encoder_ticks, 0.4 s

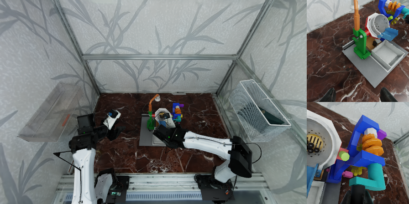R joints 61 93 68 -41 62 29, 295 -81 192, 85 -28 -45, -2 -86 50, 15. L joints 15 51 60 -57 45 38, 238 241 279, 63 -56 -54, -67 -74 -1, 54. Camera -111 61 894, 64 -1 -77, -1 -100 0
2737,3102,2822,1580,2750,2379,15,2216,2631,2736,1397,2555,2483,54

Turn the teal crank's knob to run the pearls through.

2718,3036,2813,1579,2742,2317,0,2216,2631,2736,1397,2555,2483,54
